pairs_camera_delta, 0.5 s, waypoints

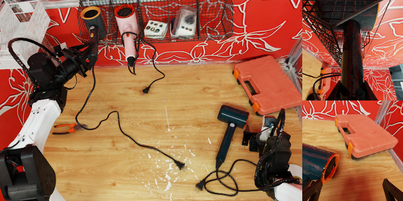R 414 108 803, 26 -55 79, 96 4 -29, 96. L -203 -180 750, 63 -69 37, -10 -54 -83, 34. Camera 860, -10 -52 -85

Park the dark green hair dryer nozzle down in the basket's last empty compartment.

R: position x=+0 y=+0 z=+0 | L: position x=+6 y=+0 z=+2 rotation rx=+0.8 ry=+0.3 rz=+0.6 grip=+52
